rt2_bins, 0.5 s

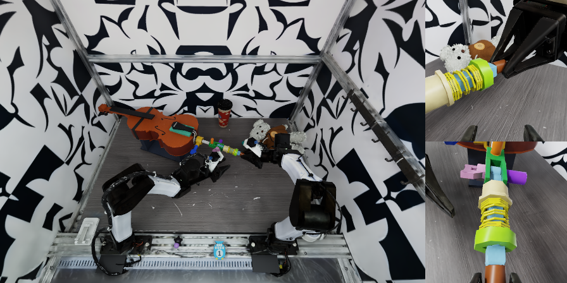R 351 -195 168, 37 80 -47, 93 -36 12, 18. L 310 -108 156, 50 -86 -12, -87 -50 -1, 35. Camera -137 -39 897, 61 -1 -79, 0 -100 1

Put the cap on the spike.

0 129 128 128 131 131 128 140 128 128 128 128 128 128 154
